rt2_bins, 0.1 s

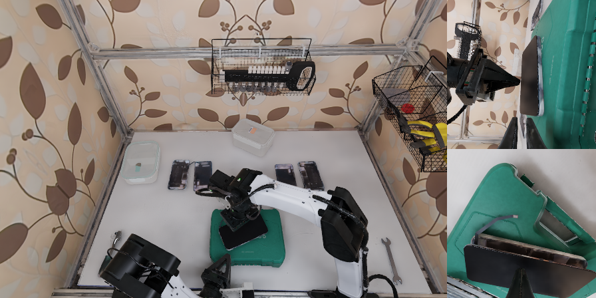R 197 27 99, 4 6 -100, 67 -74 -1, 0. L 77 55 96, 93 -35 -10, -15 -13 -98, 8. Camera -176 18 893, 66 7 -75, 7 -100 -4

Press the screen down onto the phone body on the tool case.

0 126 125 122 123 132 128 255 128 128 128 128 128 128 235
